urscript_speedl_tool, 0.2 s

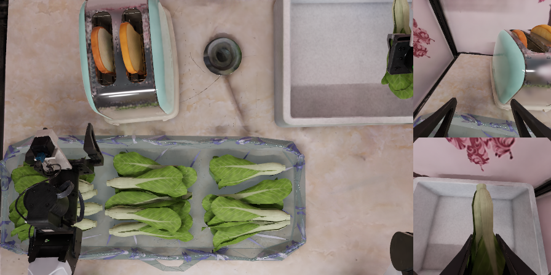R 367 775 229, -3 78 62, 100 -2 7, 38. L -318 808 44, -9 36 93, 99 -2 10, 94. Camera 953, -3 100 4, 100 3 0

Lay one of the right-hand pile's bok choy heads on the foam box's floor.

speedl(in_tool([-0.104, 0.005, 0.182, 0.02, -0.25, 0.04]), a=5) # right
rq_move(166) # right
speedl(in_tool([0.000, 0.000, 0.000, 0.00, 0.00, 0.00]), a=5) # left
rq_move(0) # left
